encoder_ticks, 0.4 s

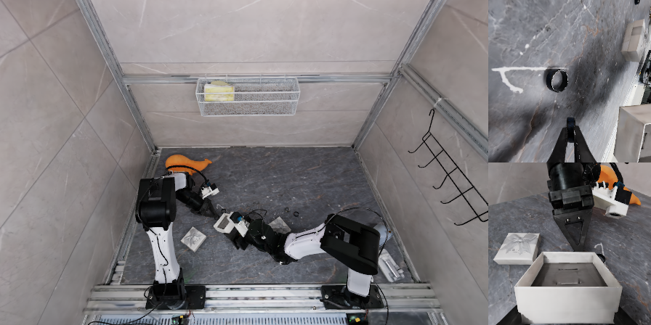R joints 64 108 42 40 8 4, 229 116 84, 51 74 -43, 82 -57 1, 68. L joints 2 122 74 -64 44 40, 307 200 34, -24 -71 -66, -37 -56 74, 8. Camera -122 67 901, 64 0 -76, 0 -100 0
2778,3275,2530,2505,2138,2088,68,2070,3437,2890,1321,2553,2503,8

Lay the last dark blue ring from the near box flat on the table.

2778,3275,2530,2505,2139,2088,66,2071,3463,2893,1333,2552,2511,19
